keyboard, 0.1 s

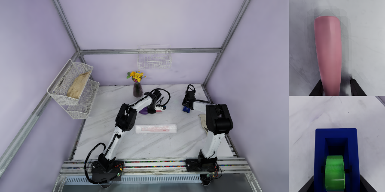R 383 840 627, 29 73 62, 91 -1 -41, 58. L 56 866 561, 7 98 19, -3 19 -98, 40. Camera 888, -1 76 65, 100 1 0

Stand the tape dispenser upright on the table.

R> r12 w3 i1 x13 L> a18 r16 s7 i1 q3 l1 x1
